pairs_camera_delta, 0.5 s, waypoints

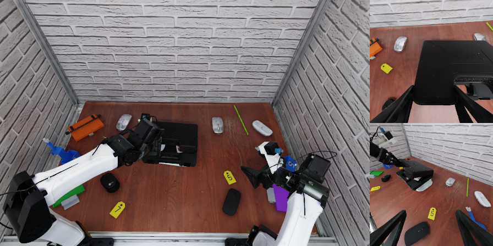R 238 134 717, -57 -31 76, 79 -46 40, 91. L -146 77 830, 3 -6 100, 100 7 -3, 72. Camera 881, 2 -63 -77

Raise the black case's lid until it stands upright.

R: position x=+0 y=+0 z=+0 rotation rx=-0.2 ry=+0.1 rz=+0.1 grip=+1 | L: position x=-3 y=-53 z=-14 rotation rx=-20.8 ry=-1.2 rz=-0.1 grip=-10
